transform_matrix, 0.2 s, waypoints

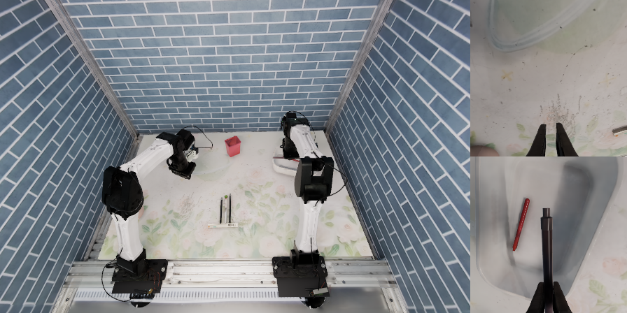R 451 -334 112, 13 -14 -98, -99 6 -14, 8. L 365 151 102, 0 -5 -100, -40 -91 4, 13. Camera -138 -86 882, 62 1 -79, -2 -100 -3
right matrix: -0.074 -0.988 0.133 0.451 -0.988 0.055 -0.141 -0.334 0.132 -0.141 -0.981 0.112; gripper: 0.008
left matrix: 0.915 -0.403 0.002 0.365 -0.402 -0.914 -0.048 0.151 0.021 0.043 -0.999 0.102; gripper: 0.013

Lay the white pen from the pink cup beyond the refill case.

right matrix: 0.041 -0.987 0.155 0.435 -0.986 -0.065 -0.152 -0.320 0.160 -0.147 -0.976 0.120; gripper: 0.002
left matrix: 0.856 -0.517 -0.007 0.362 -0.516 -0.853 -0.082 0.188 0.036 0.074 -0.997 0.118
